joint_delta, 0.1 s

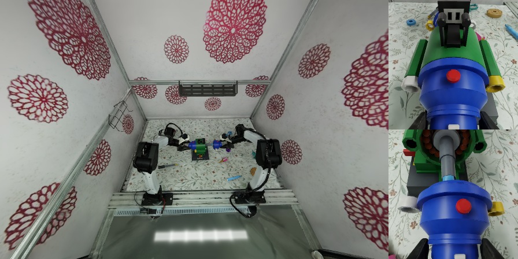R joints 1 110 75 -50 -53 -87, 363 -164 101, 7 79 -61, 100 -2 8, 51. L joints -9 108 65 -24 63 64, 350 97 110, 3 -91 -42, -100 -4 0, 51. Camera -137 65 878, 65 -1 -76, -2 -100 0

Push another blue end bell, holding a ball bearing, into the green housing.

R478507512459486434459 L499500500500500500459
